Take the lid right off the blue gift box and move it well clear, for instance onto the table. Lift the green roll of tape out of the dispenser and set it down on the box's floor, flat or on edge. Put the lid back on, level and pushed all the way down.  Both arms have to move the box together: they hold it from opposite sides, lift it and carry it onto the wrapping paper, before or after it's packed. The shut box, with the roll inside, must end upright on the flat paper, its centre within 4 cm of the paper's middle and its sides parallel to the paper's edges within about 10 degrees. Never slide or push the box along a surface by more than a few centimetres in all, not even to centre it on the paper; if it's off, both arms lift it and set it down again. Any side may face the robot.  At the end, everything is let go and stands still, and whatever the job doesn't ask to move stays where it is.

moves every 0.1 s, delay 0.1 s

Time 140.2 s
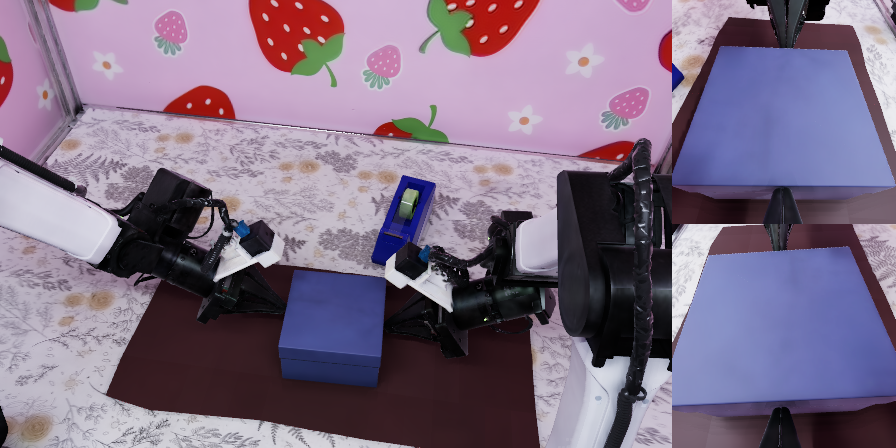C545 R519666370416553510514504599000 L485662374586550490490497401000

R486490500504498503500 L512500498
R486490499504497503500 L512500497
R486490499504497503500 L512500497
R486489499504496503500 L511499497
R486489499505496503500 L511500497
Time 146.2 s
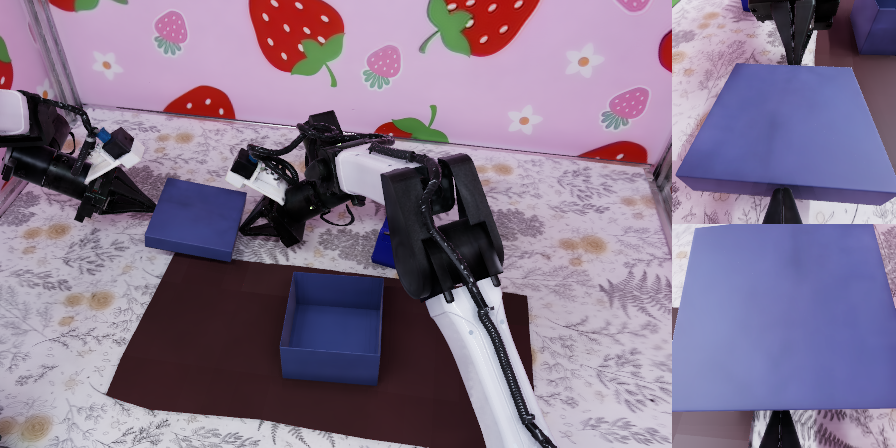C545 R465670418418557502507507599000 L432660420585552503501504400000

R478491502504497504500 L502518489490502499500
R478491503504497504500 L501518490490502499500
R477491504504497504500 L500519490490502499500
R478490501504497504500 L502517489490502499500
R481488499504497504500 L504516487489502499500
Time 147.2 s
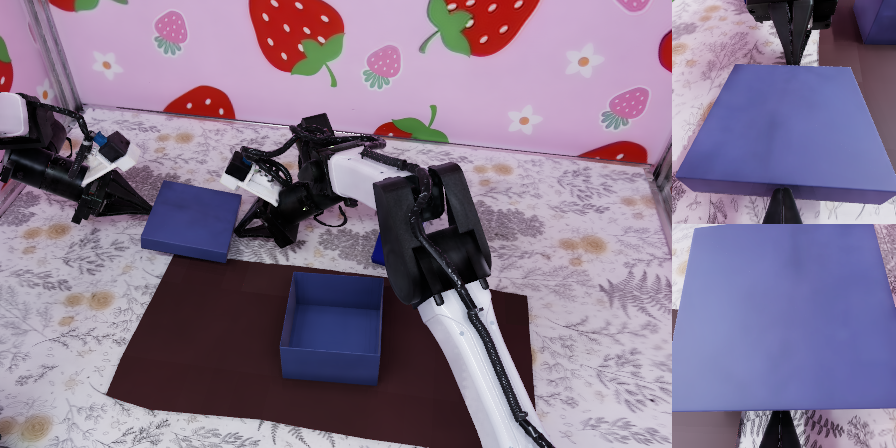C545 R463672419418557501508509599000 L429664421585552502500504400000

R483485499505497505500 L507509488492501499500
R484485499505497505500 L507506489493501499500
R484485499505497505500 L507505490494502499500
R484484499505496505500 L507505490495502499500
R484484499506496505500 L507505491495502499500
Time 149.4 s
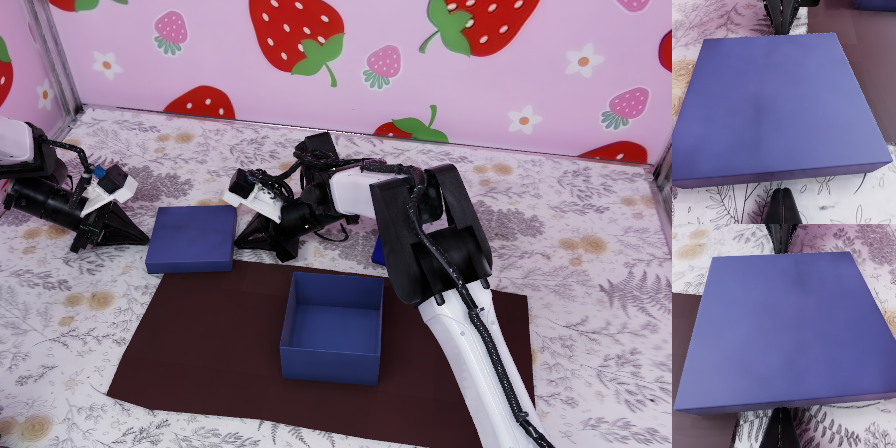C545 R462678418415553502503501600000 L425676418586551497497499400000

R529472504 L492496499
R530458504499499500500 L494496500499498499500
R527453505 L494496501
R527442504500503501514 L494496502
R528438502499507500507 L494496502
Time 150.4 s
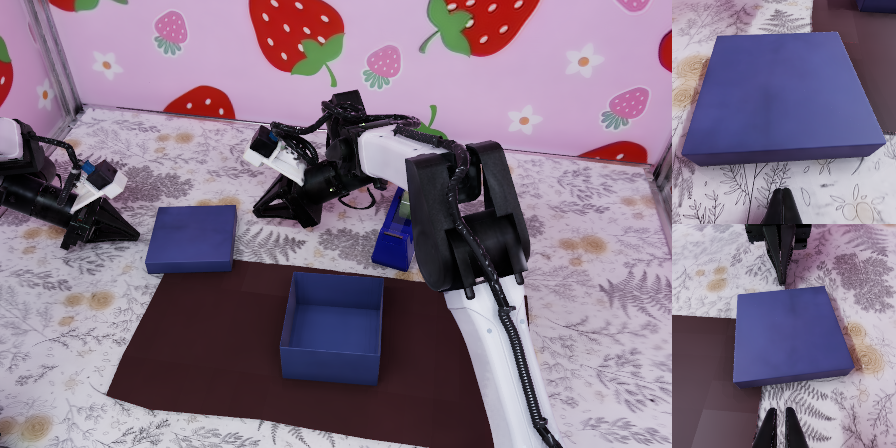C545 R472659417416553504509507599009 L422675419586551499500499400000

R541476516494531492512
R541475518495532492507
R542478517494532492511
R543480516493533492507
R545483515493533491511
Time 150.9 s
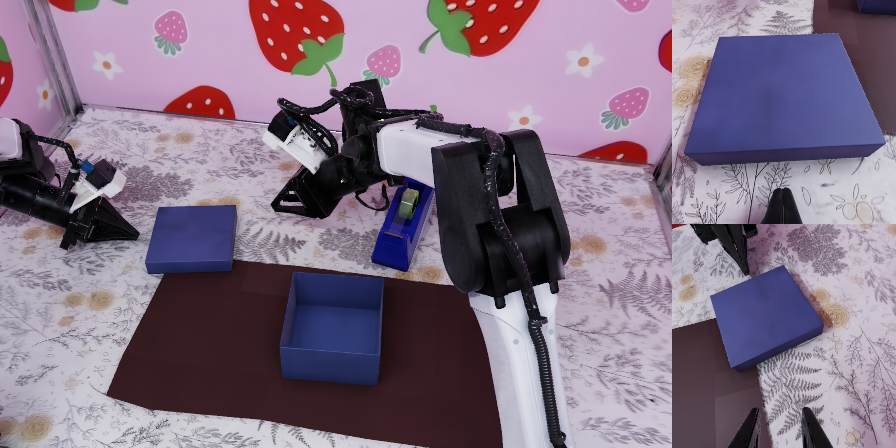C545 R481653418425562523539515591028 L422675419586551499500499400000

R546483514493533491508
R547483513493533491510
R548484510492533491506
R550489508491534490506
R552493506490534490500
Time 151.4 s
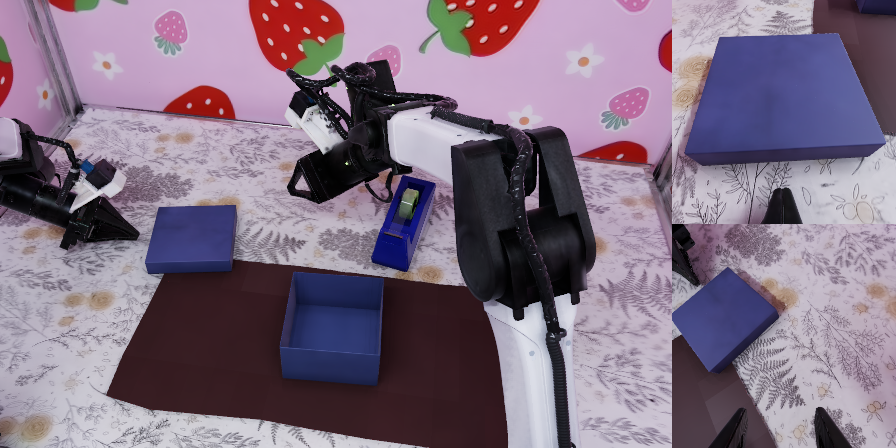C545 R489648421440570539567518572043 L422675419586551499500499400000

R553496505490534490500
R553495504490534490500
R554493505491533490500
R554488506493533490500
R554485507494533490500
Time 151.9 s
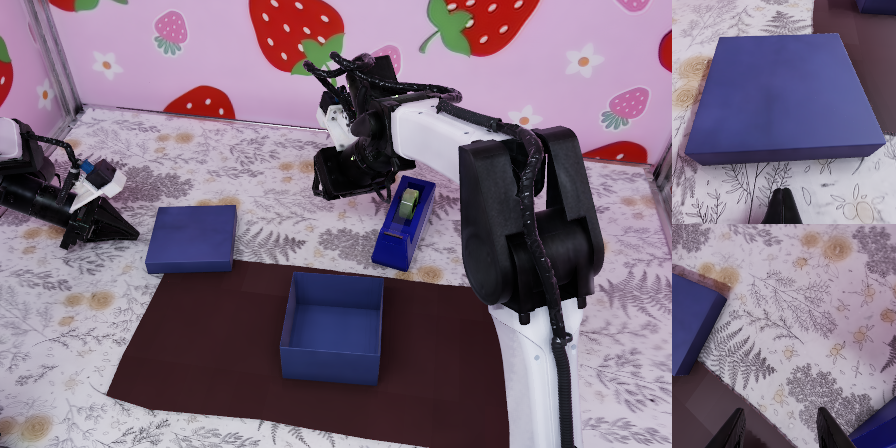C545 R501650422464582545590518540045 L422675419586551499500499400000

R554486506494534490500
R555489505493534490500
R555493503492533490500
R555499502491532489500
R553507500489530489500
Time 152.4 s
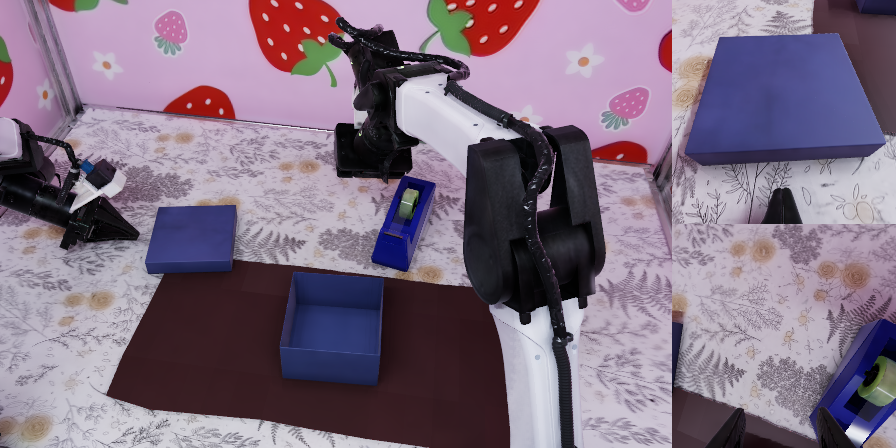C545 R510644424482585549598514512045 L422675419586551499500499400000

R548513498489526490500
R544514496490523490500
R542510496491520491500
R539506497493518491500
R538505498494517491500
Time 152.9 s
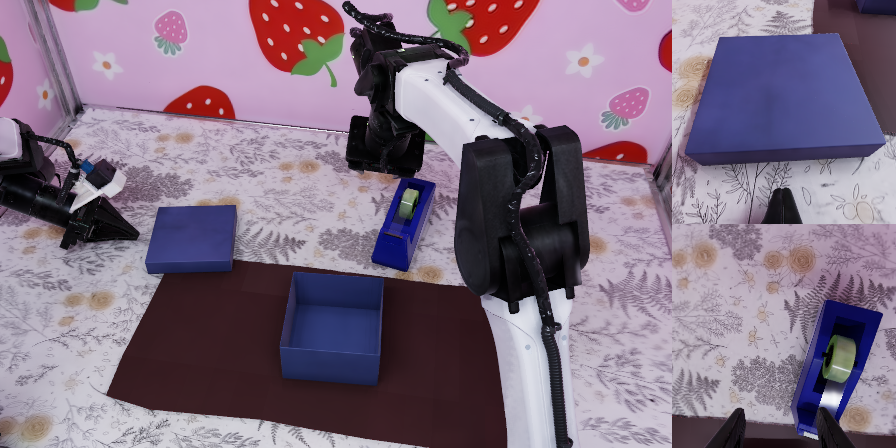C545 R518645425497590543599509488045 L422675419586551499500499400000

R536506497494515491500
R535507497494514492500
R536507497494514492500
R534507497495512492500
R531506498496510492500
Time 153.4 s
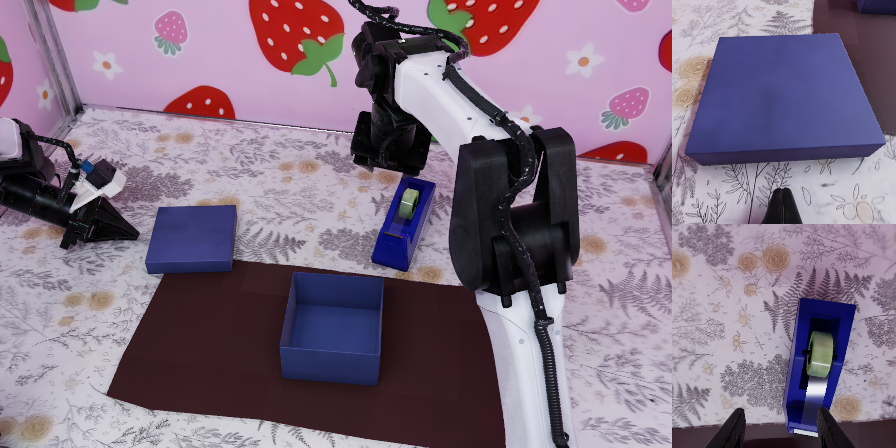C545 R521645425504592540597506476045 L422675419586551499500499400000

R528506497496507493500
R525505498497506493500
R525505498497506493500
R525504499497506493500
R522504499498505494500
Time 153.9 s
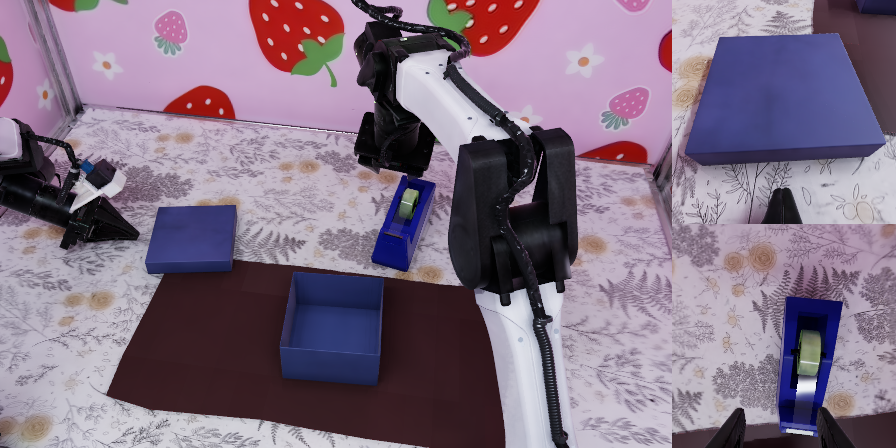C545 R524645425508592538596503473045 L422675419586551499500499400000

R515503499499503496500
R507501498
R501502498
R499502497
R498502497
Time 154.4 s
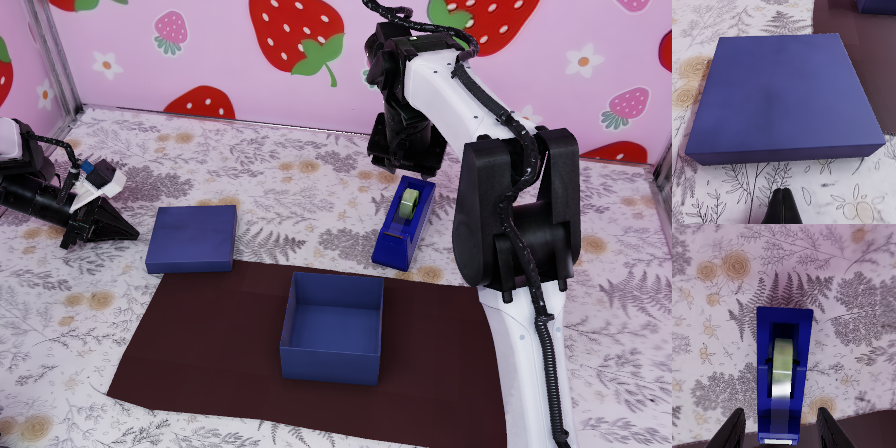C545 R529646425514592537595498469045 L422675419586551499500499400000

R498500498
R498497500
R498495501
R498496501
R498496501
R499496501
R499496501
R499496501
R499495501
R499495501
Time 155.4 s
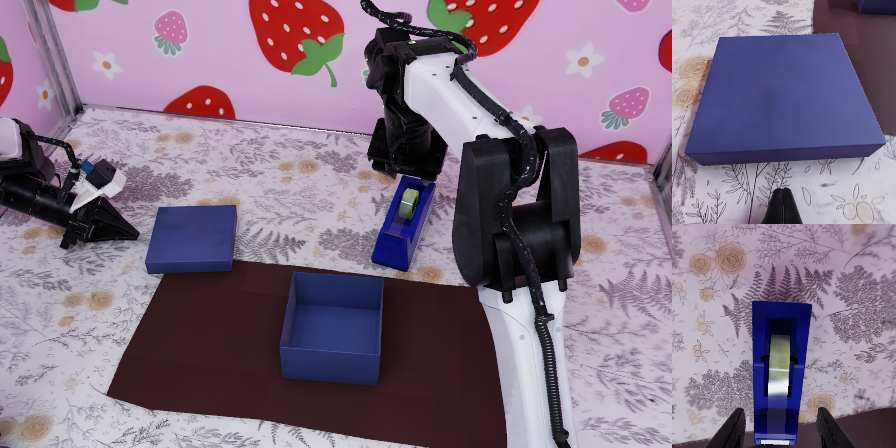C545 R529647424514592535595497469045 L422675419586551499500499400000

R499496501
R499496501
R499496501
R500502504500501501500
R501508508500502501500
R502516512501503501495
R502523515500504500495
R503530515499505500500
R504532512498505500500
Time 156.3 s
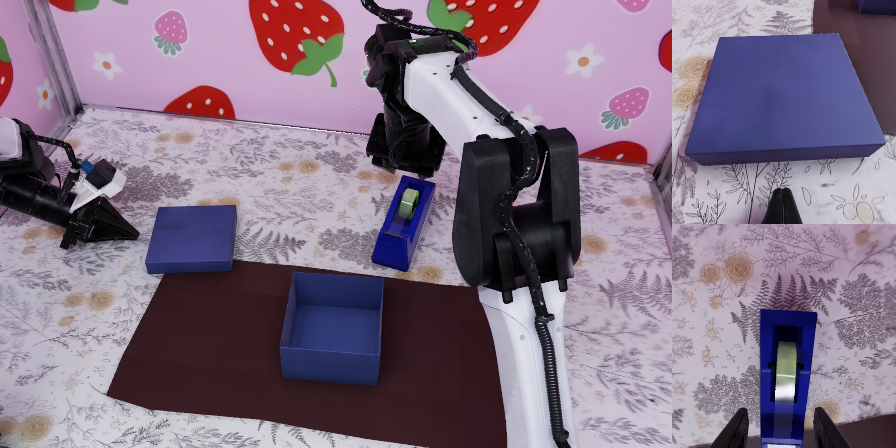C545 R529647426513592538595500468041 L422675419586551499500499400000

R505534510497504499500
R505532508497504499500
R505533506497503499500
R505536504496503499500
R506537503495503499500
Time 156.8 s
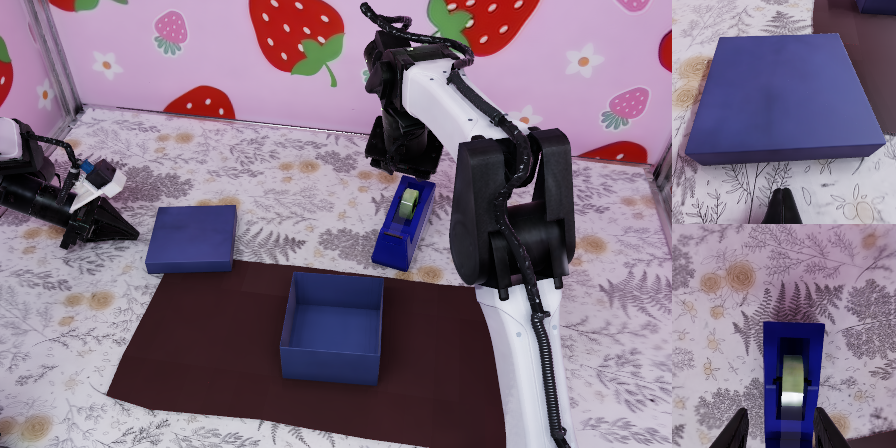C545 R528651429513591539594501467041 L422675419586551499500499400000

R505533503496503499500
R505532502496503499500
R504534501495502499500
R504530501495502499500
R504528501495502499500
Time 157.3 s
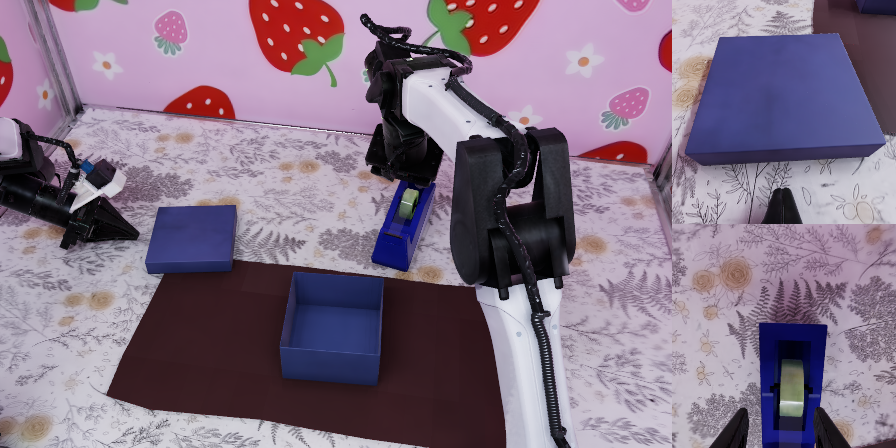C545 R529653430513591540594501467041 L422675419586551499500499400000

R504528500495502499500
R504528500495502499500
R504528500495502499500
R505528499495502499500
R504525499495502499500
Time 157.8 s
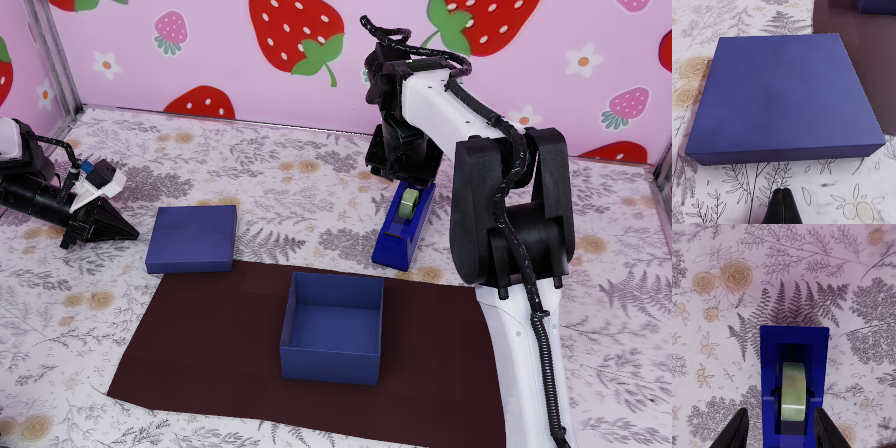C545 R529656430513591539594501466041 L422675419586551499500499400000

R503517498496502499500
R501506500
R500497500
R500494501
R500494501
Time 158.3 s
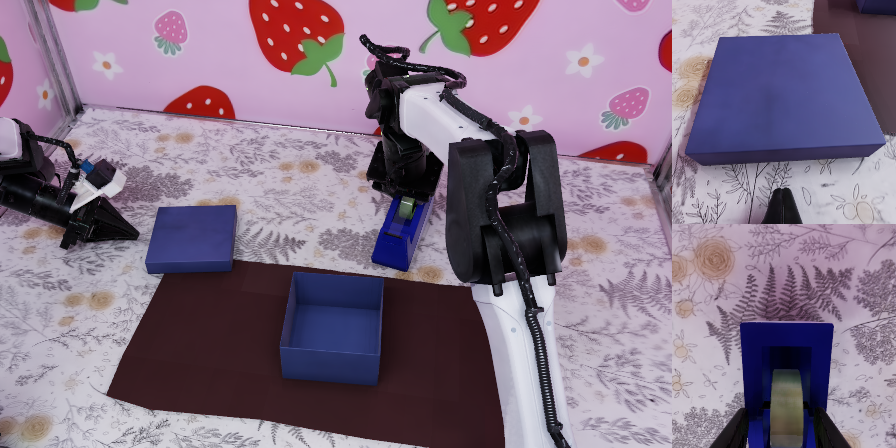C545 R530662430514593535593499465041 L422675419586551499500499400000

R500494501
R500494500
R500496500
R500497499
R500497500
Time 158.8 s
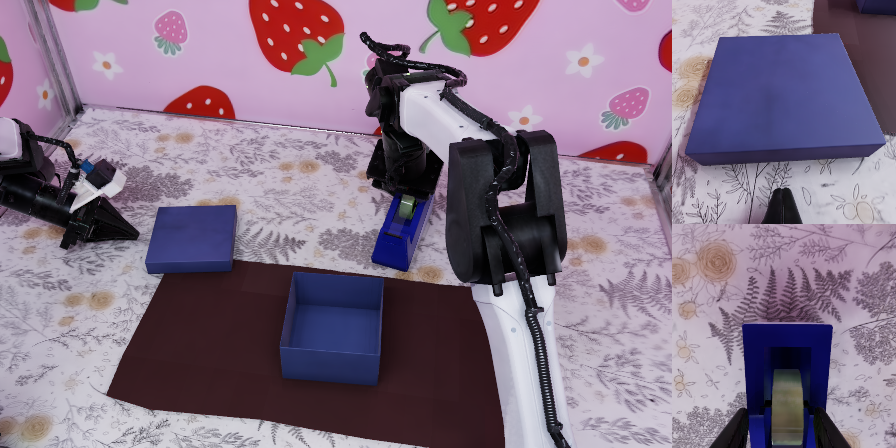C545 R530661430514593535593499464041 L422675419586551499500499400000

R500498500
hold
hold
hold
R500499500501500500467
R500499500501500500467
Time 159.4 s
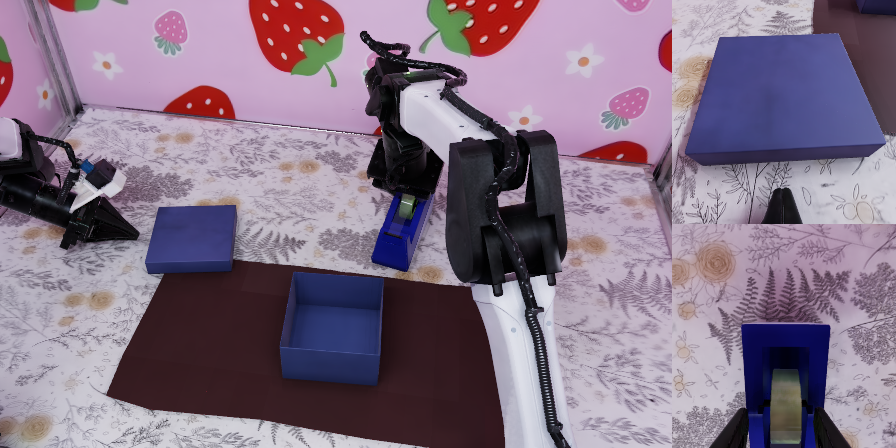C545 R530661430515593535593499464033 L422675419586551499500499400000

R500499500501500500484
R500499500501500500492
R500499500501500500492
R500499500500500500492
hold
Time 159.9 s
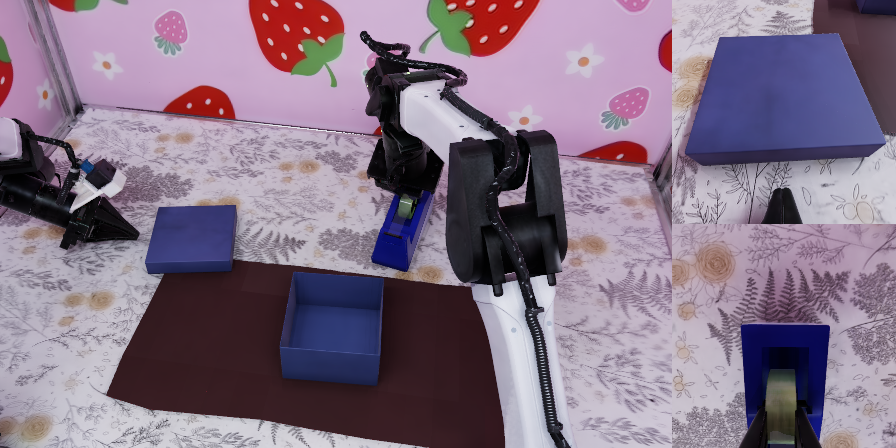C545 R530660430515592535593499464017 L422675419586551499500499400000

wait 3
R500495500
R500491500
R500480500
R500470501
R498465497500497500490
R497470490498495499490
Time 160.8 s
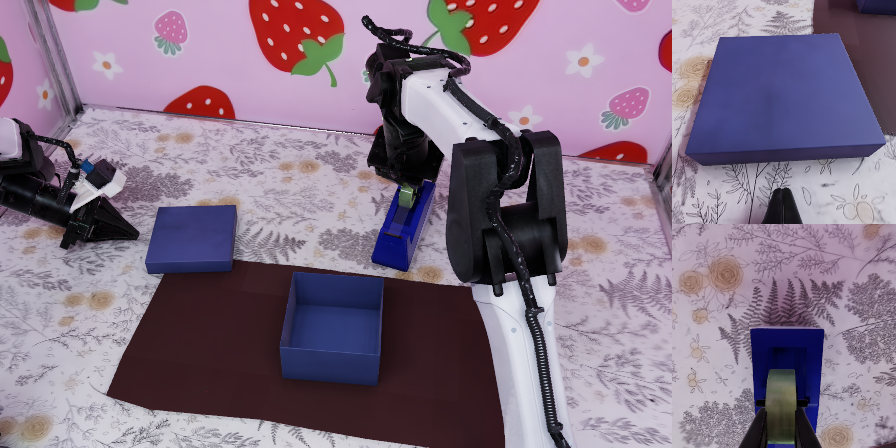C545 R530651432514591539593501464017 L422675419586551499500499400000

R494480478495487498490
R490478472494480498490
R483476466496474499490
R477479464497471500490
R474488463497469501490
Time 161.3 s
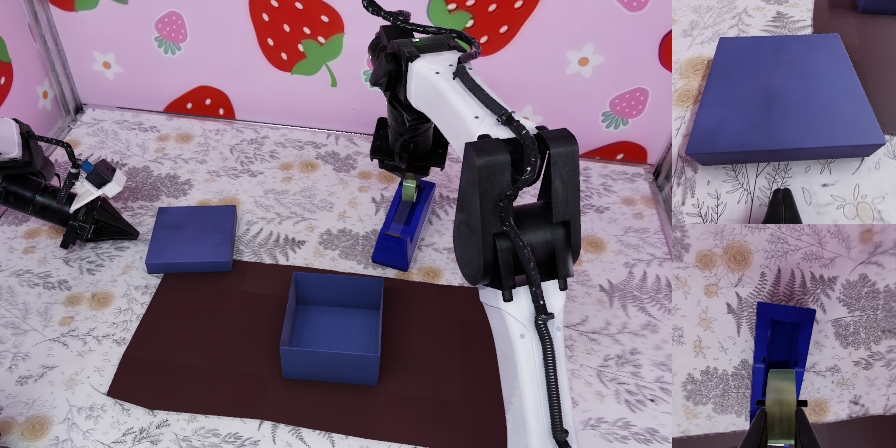C545 R528646421511593534598495482017 L422675419586551499500499400000

R472493467498469502490
R473497469498469502490
R473496470498468502490
R472495469499468502490
R472494469499468502490
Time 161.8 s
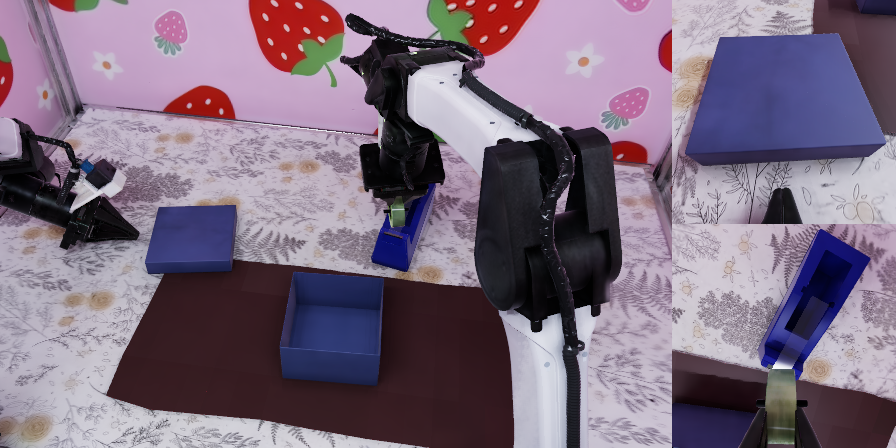C545 R522645408501595531599494513017 L422675419586551499500499400000

R472495467499468502490
R472495467498469502490
R473497465498469502490
R473498464497469502490
R474499462496469502490
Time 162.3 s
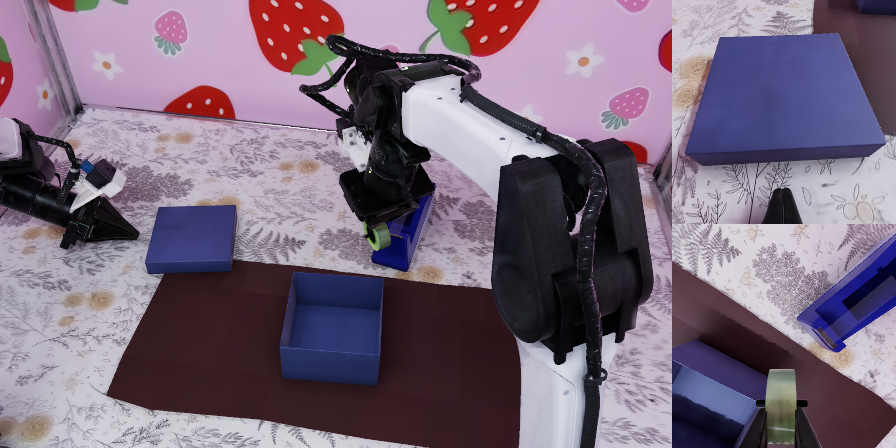C545 R514644395492596528588494546017 L422675419586551499500499400000

R475499462496469502490
R476503461495469502490
R479505462494471502490
R483506468495476502490
R485506473495480502490
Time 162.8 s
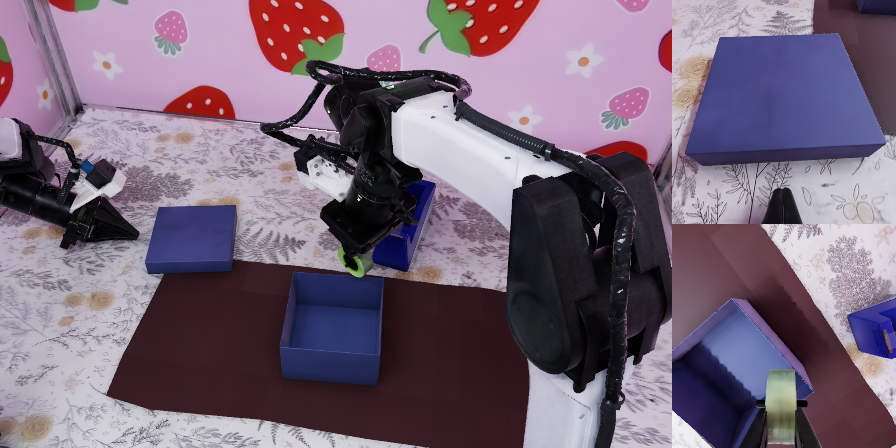C545 R507644383484597520566496575017 L422675419586551499500499400000

R487505476495483502490
R487504478496485502490
R489504479496487502490
R490503480495488502490
R491502484496490502490
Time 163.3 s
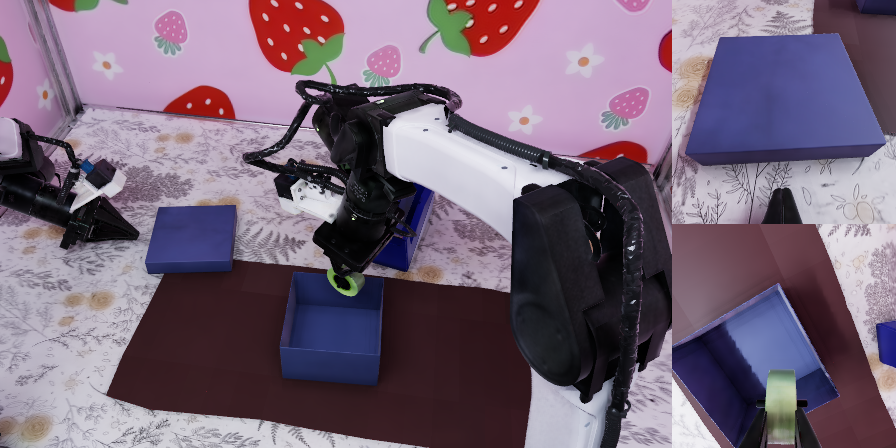C545 R504646378482597516555496583017 L422675419586551499500499400000

R492502484496491502490
R492503483495491502490
R492503482495490502490
R493502484495492502490
R494502486495494502490
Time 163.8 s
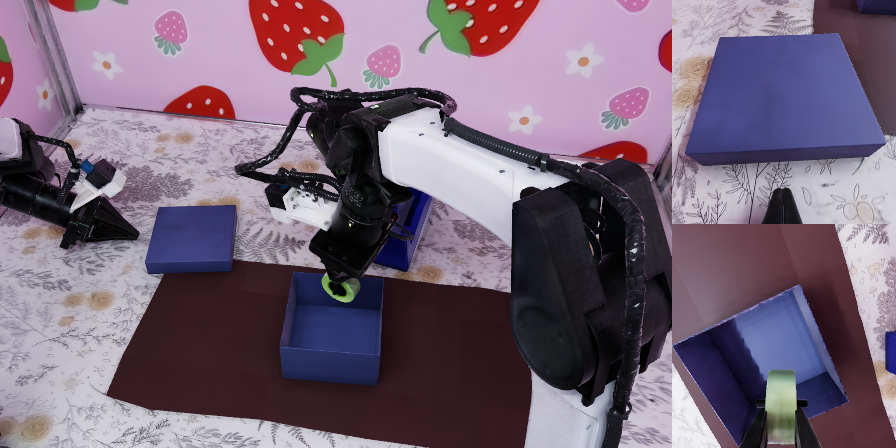C545 R503646375481597515549496587017 L422675419586551499500499400000

R495502487495495502490
R496501488495496503490
R496501488495496503490
R496501488496497502490
R497501490496497502490
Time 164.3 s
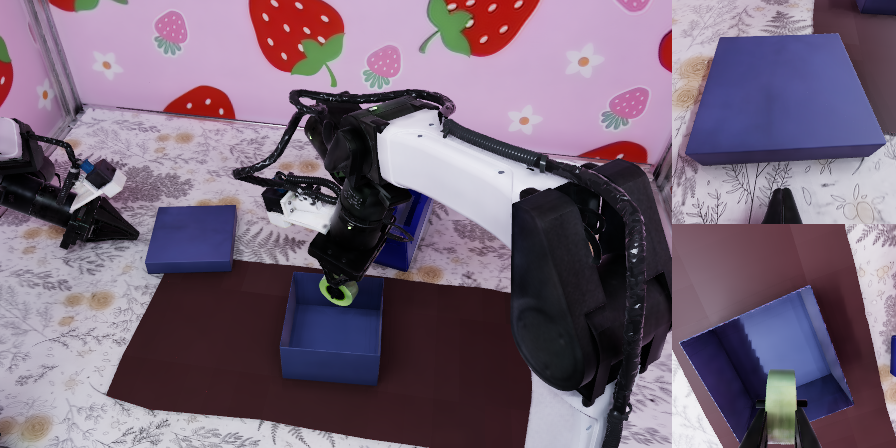C545 R502647374480597512546498589017 L422675419586551499500499400000

R497501493497498501490
R498500497
hold
hold
hold
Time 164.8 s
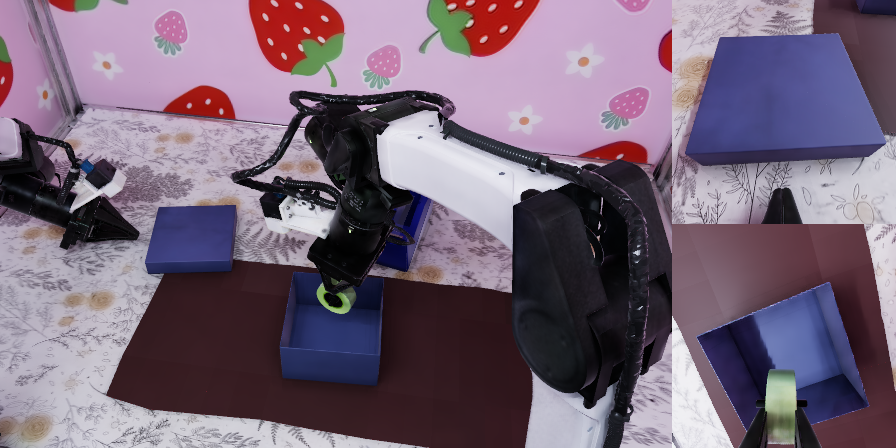C545 R501647372479597509545501589017 L422675419586551499500499400000

R499500502
R500500502
R500500502
R500500502
R500500502
R500500502
R500500502
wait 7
R499506502
R497511503
R496525504
R496539503
R497549500
R498551499
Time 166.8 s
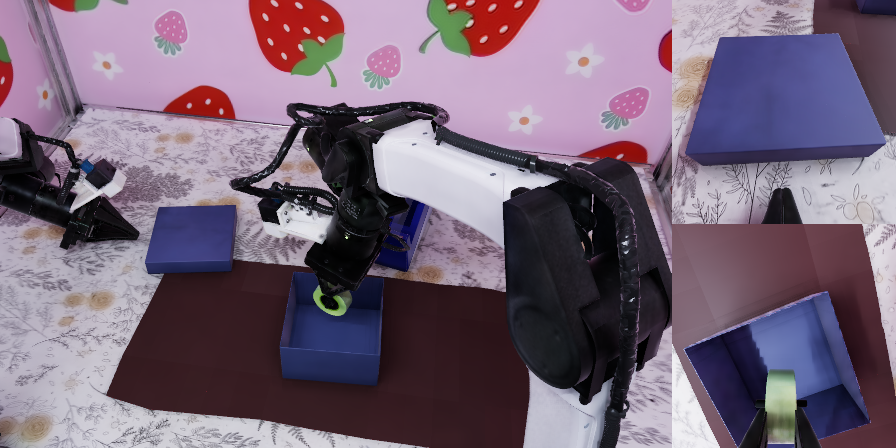C545 R500652373478597510545501590017 L422675419586551499500499400000

R498541501
R498532502
R498522502
R499517501
R500513498
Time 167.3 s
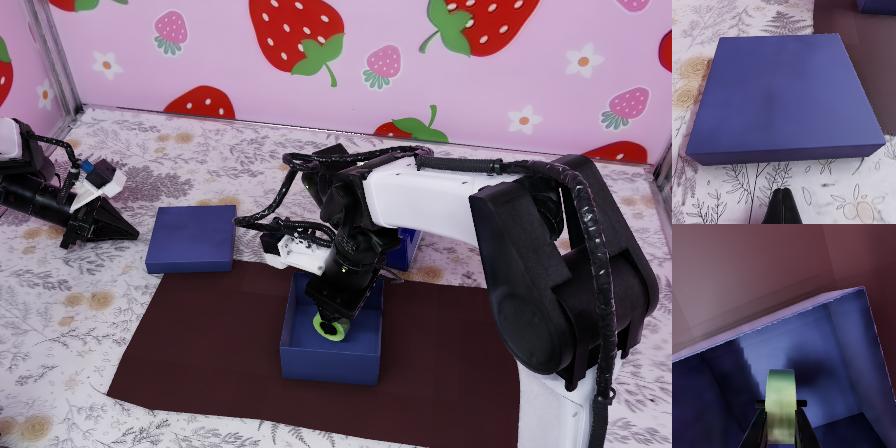C545 R500664374478597511544500590017 L422675419586551499500499400000

R501511497
R502511495498500499520
R503511494498500499520
R503511493498500499516
R503509494
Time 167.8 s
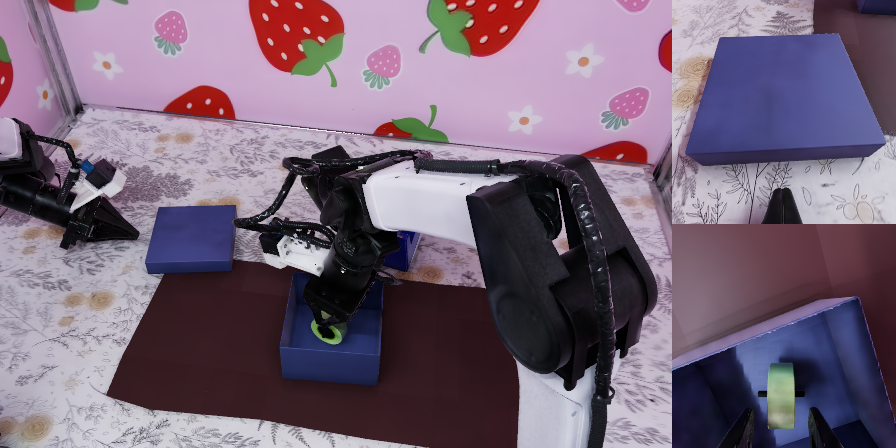C545 R500666374478597511544500590035 L422675419586551499500499400000

R501505497
hold
R500493499
R500484499
R497470503
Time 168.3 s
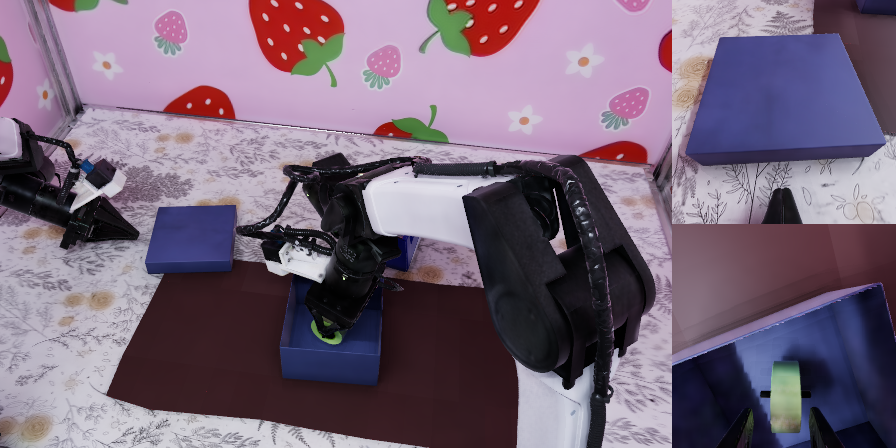C545 R500667373478597510544501590035 L422675419586551499500499400000

R494455509501499502500
R486455522503495509489
R482466526503492514489
R486482518500491513493
R484490522499490514489
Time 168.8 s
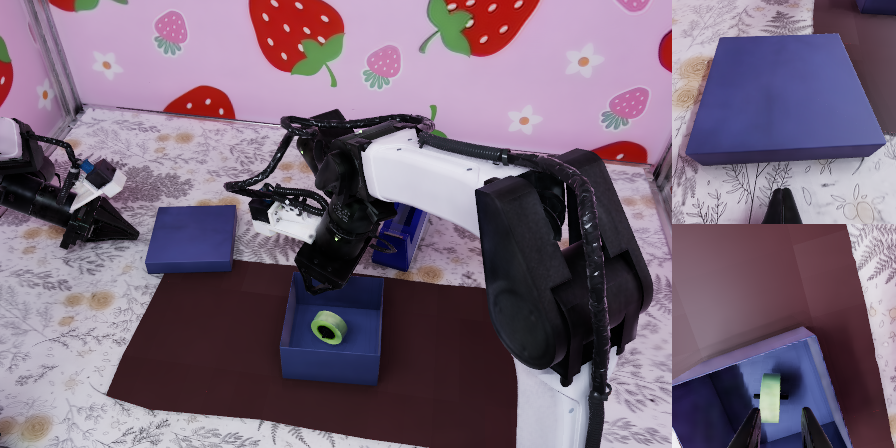C545 R495655381469594513540501592025 L422675419586551499500499400000

R479489527501489517489
R478486528503489516494
R476484532504489518492
R473482535505488520493
R475483532505489519500
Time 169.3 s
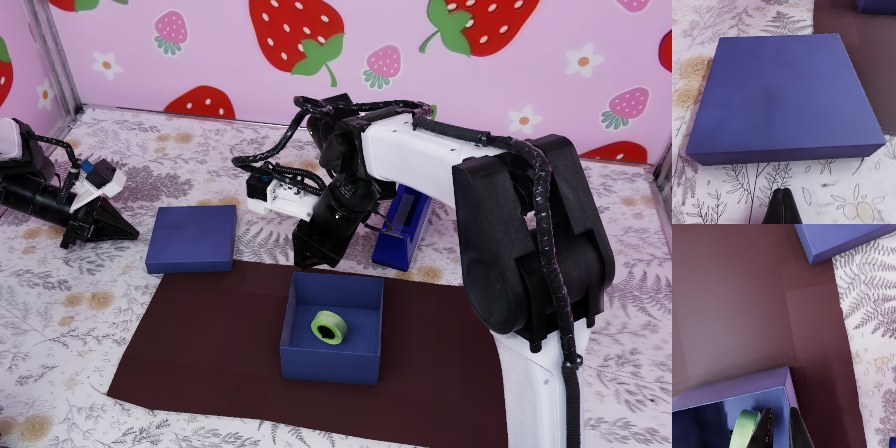C545 R489655390455589509531506595008 L422675419586551499500499400000

R476488532505488520495
R475491533506487521495
R477491529505489519500
R477496530506489520500
R477499531506488522500
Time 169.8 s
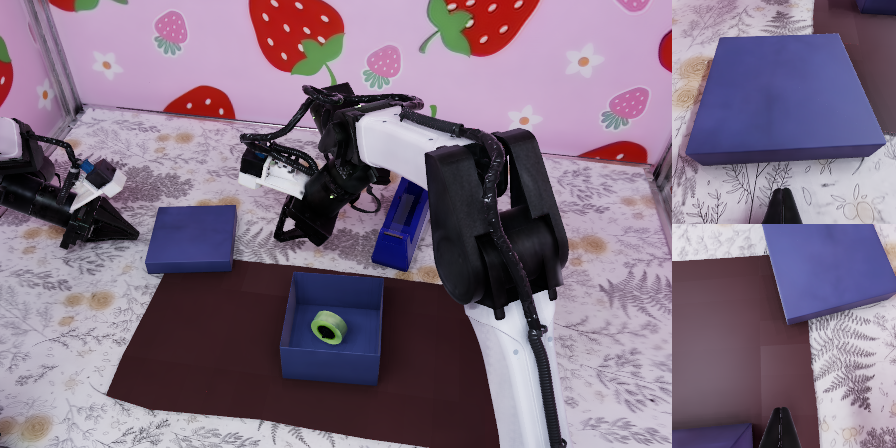C545 R480657402437578505517508598000 L422675419586551499500499400000

R479497529506489520500
R479500531506489521500
R479500531506488522500
R480495527507489521500
R485502523505491518500
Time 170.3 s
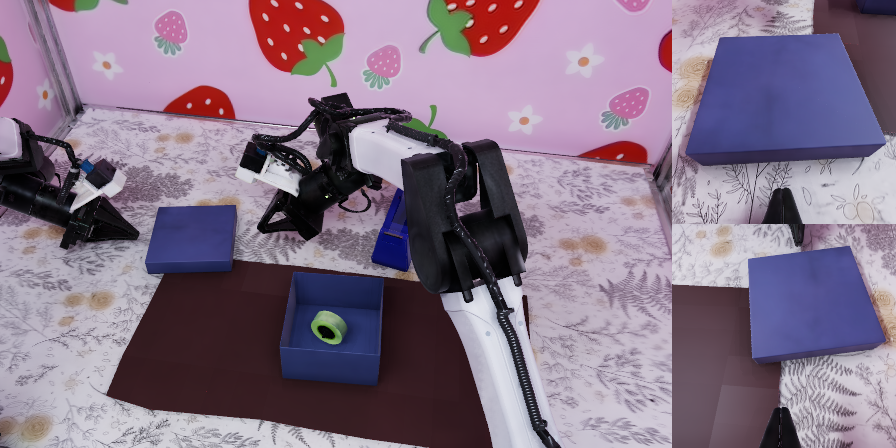C545 R473663413424564500506506600000 L422675419586551499500499400000

R490504516504492515500
R491501516504494513500
R495503511503495510500
R498502508502497507500
R500500507503498506500
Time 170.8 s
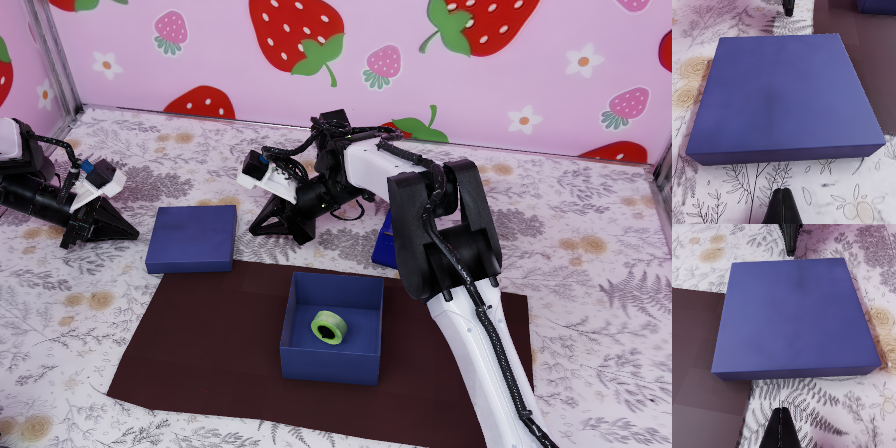C545 R469671418417556496498505600000 L422675419586551499500499400000

R501499507503498505500
R501498507503499505500
R502498506501499505500
R502499505501499505500
R502500505501499505500
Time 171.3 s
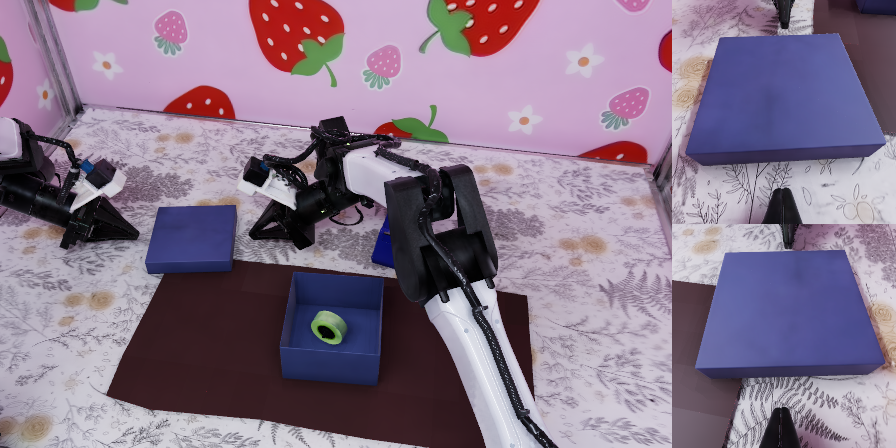C545 R468674419416555496498503600000 L422675419586551499500499400000

R502501505501499505500
R502499504501499504500
R502496503500499504500
R502494503500499504500
R502493503500499504500
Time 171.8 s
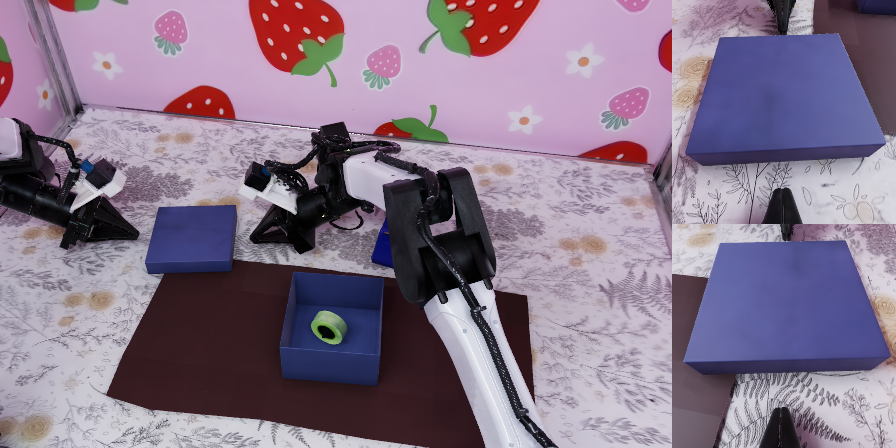C545 R468676420416555497498503600000 L422675419586551499500499400000

R502493503500499504500
R502492504501499504500
R502492503501499504500
R502494501
R500496500
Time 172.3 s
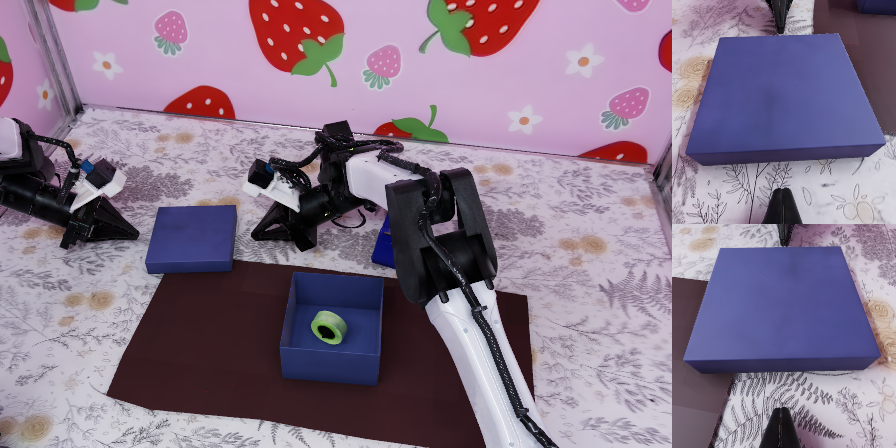C545 R469675421415552496497502600000 L422675419586551499500499400000

R499498499
R498499499
R499499500
hold
R495501500 L503502498500497500500
R491503500500499499500 L506504497500495500500
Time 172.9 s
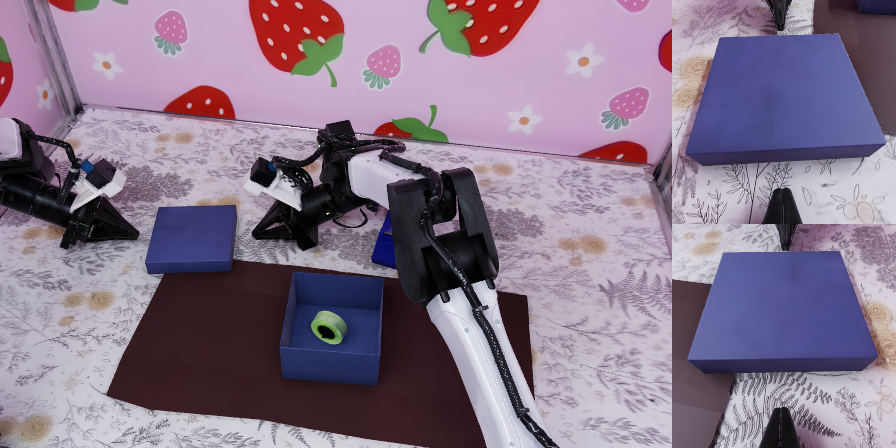C545 R469675421414551496497502600000 L422675419586551500500499400000

R487504501 L509504496500494499500
R485506500499498499500 L510503500500495499500
R487508495497498499500 L509502502501497499500
R489509494496499498500 L510501503
R491508493496500498500 L510500501
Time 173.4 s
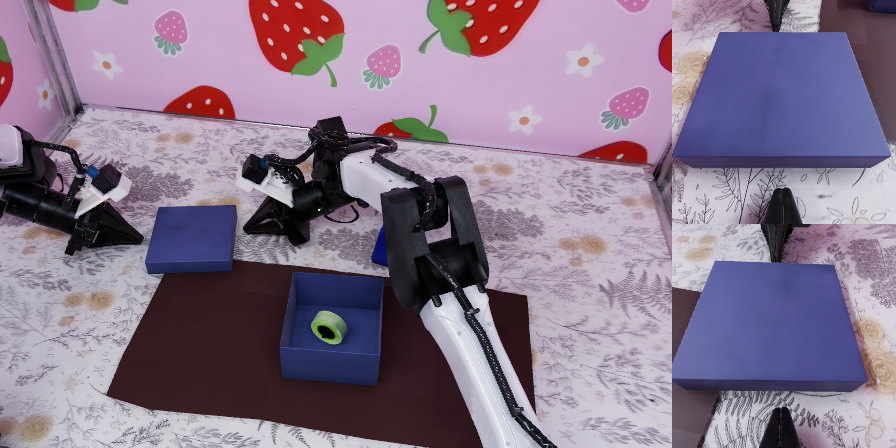C545 R465675423414550496495499600000 L424676418585552504505498400000

R492505495497501498500 L510499501
R492504496497501498500 L509499500
R492504498498501498500 L509499500
R492504499 L509499499
R493505499498501498500 L509499498
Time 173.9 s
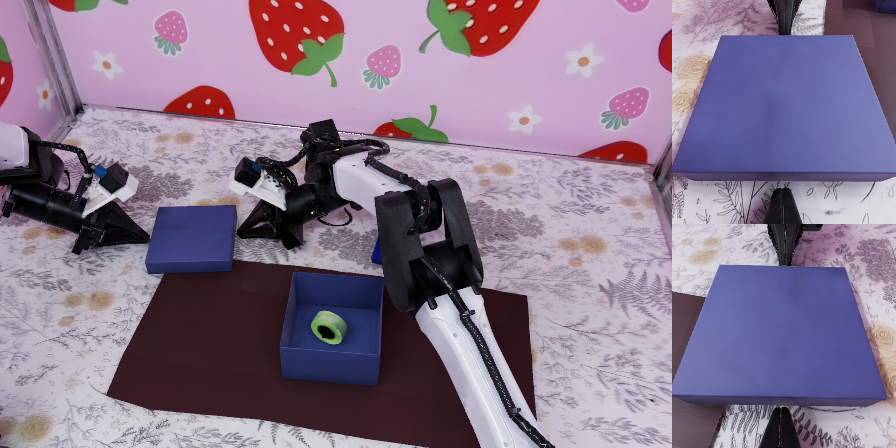C545 R463675421414550495494500600000 L426677419585552504506499400000

R494506499498502498500 L508498498
R496507498497502498500 L506498499
R497507498497502498500 L505498499
R497507498498501497500 L505498499
R497507498498501497500 L505498498
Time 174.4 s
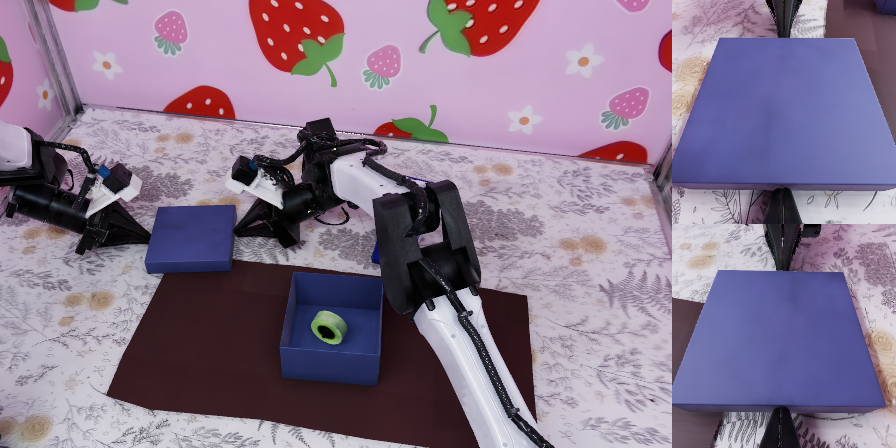C545 R462674422413550495494501600000 L427677419585553505506499400000

R497507498499501498500 L505498498
R498506498 L505498498
R498506498 L504498499
R497505498 L504498499
R497503498 L504498499
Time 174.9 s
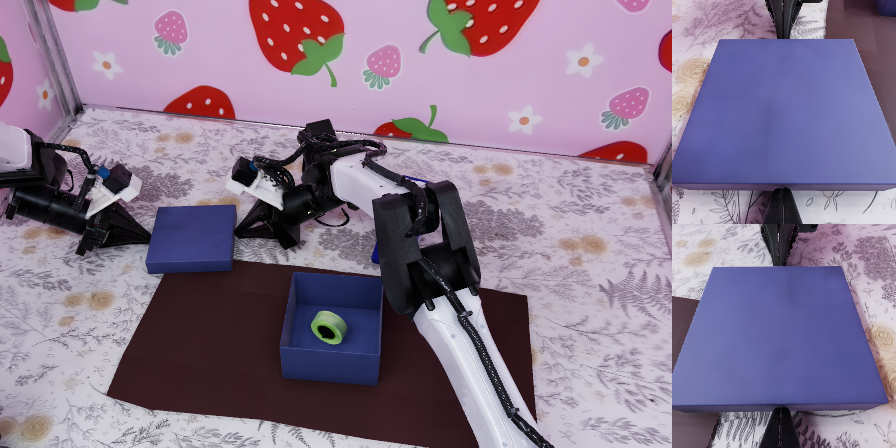C545 R462675422414551495496502600000 L428677419585552505507499400000

R497502497 L503499499
R497502497 L503499499
R497500497 L502499499
R496497497 L502500499
R496496498
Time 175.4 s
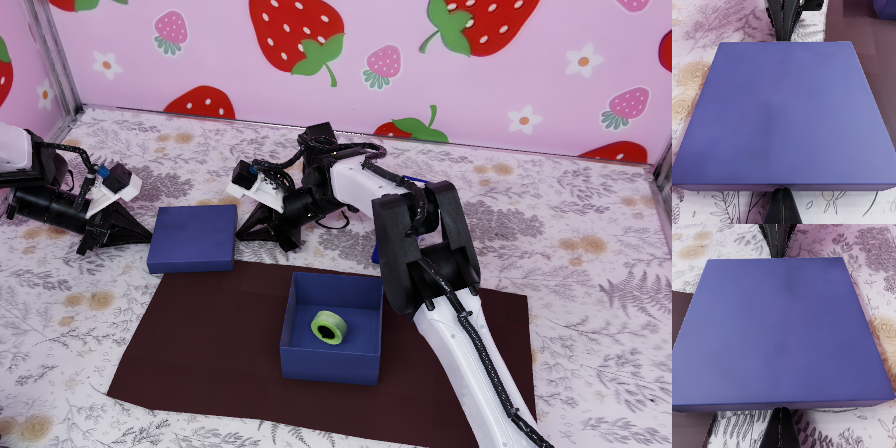C545 R462677422415552496496502600000 L428676419586551505507499400000

R496496498
R497496498
R497496498
R497496498
R497496498
R497496498
R497493498 L502497499
R498490497 L502493499
R498481497 L503484498
R499472496 L504475497
R502460494500499500500 L507465496
R504448493 L509461494
R508435491502500502500 L511460492498501500500
R511425492504500504500 L512461489497501500500
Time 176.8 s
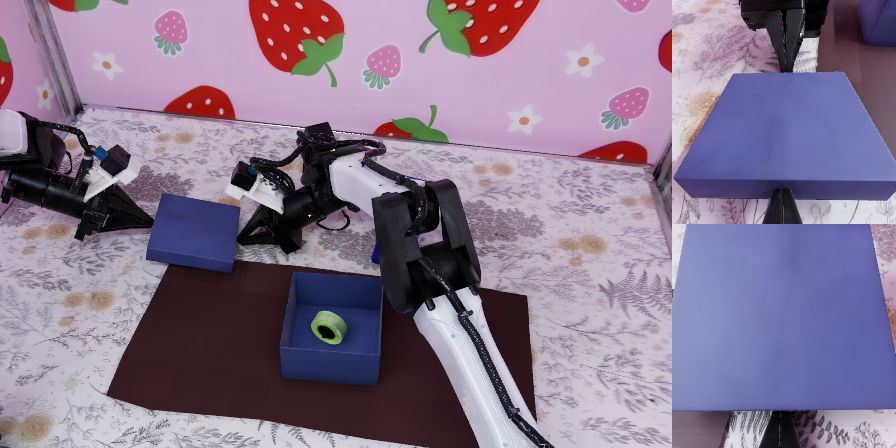C545 R463676419417555493497508600000 L431665418586550505506501400000

R517422490506500505500 L515465486496501501500
R520422491507501506500 L518468485496501502500
R527431486507501507500 L524476480496501502500
R531439483508501507500 L528485476495501502500
R534447482509501508500 L530495474495501503500
